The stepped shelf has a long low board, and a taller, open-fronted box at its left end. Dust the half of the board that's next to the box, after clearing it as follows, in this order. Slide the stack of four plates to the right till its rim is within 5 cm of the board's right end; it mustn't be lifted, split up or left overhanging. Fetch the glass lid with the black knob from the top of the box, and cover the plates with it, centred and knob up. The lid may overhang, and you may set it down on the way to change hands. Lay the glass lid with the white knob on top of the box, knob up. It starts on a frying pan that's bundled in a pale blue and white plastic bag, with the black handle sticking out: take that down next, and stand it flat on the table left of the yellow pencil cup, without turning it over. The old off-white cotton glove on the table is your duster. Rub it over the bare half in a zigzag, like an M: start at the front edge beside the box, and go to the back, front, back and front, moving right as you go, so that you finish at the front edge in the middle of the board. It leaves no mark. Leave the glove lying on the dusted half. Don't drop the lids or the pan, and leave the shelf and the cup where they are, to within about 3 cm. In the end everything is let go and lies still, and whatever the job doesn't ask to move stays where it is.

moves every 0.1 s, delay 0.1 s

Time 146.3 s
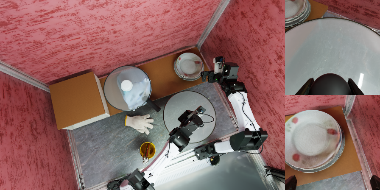C575 R605714344492574566599500513099 L573715278552567553572498431048

L512541506503502497490
L509542506503502497490
L509538507504501496490
L509534507505501495490
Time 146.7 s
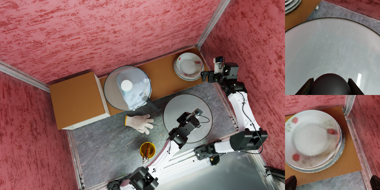C575 R605714344492574566599500513099 L574732277551569551571499430048

L510530508506501495490
L510515508506501494490
L509513508506501495490
L509511507506501495490
